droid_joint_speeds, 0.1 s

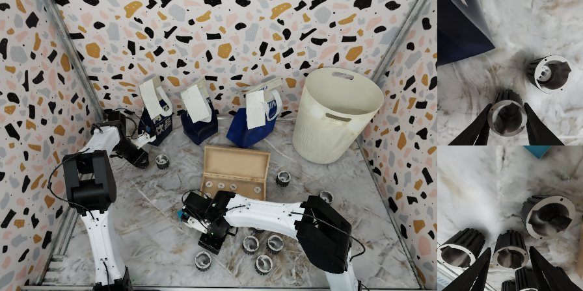R joints 63 118 86 -55 0 -1, 179 52 35, 3 6 -100, 90 -43 0, 64. L joints 10 131 105 -52 16 48, 488 343 36, 24 -24 -94, -65 -76 3, 50. Camera -109 53 868, 63 -1 -78, 0 -100 2

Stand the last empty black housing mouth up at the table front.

[-0.16, -0.11, 0.09, -0.21, 0.01, -0.35, 0.30, -0.04, -0.13, 0.35, -0.42, -0.01, -0.04, 0.62]
